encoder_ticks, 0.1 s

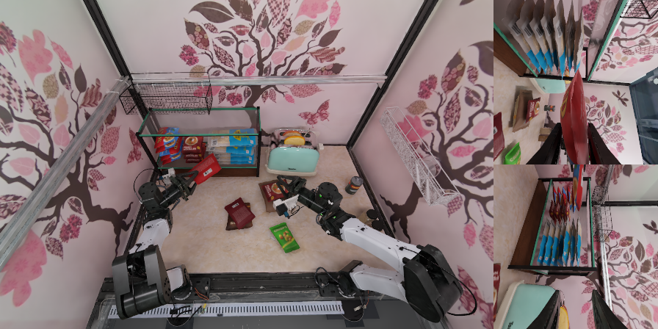R joints 30 68 33 31 -18 -91, 310 -69 256, 67 74 -6, 4 4 100, 37. L joints 17 72 31 40 60 -94, 347 260 250, 73 -68 -1, 6 5 100, 28. Camera -123 61 883, 64 0 -77, -2 -100 -1
2387,2820,2419,2405,1839,1014,37,2246,2866,2399,2504,2733,982,28

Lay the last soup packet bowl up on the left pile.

2325,2752,2396,2336,1824,999,37,2282,2864,2420,2460,2706,1035,25
